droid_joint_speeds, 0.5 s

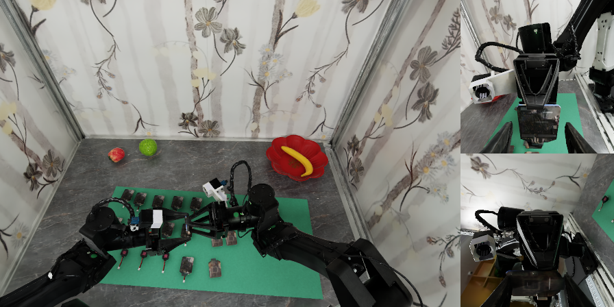R joints 36 89 43 46 -64 80, 208 42 260, -20 98 -1, 16 3 -99, 51. L joints -25 58 21 38 52 9, 203 61 254, 21 -98 -1, -96 -21 -17, 57. Camera -99 -41 874, 67 -1 -74, 3 -100 4

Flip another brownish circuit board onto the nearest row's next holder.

[0.00, 0.00, 0.00, 0.00, 0.00, 0.01, 0.57, 0.00, 0.00, 0.00, -0.02, 0.00, 0.00, 0.44]
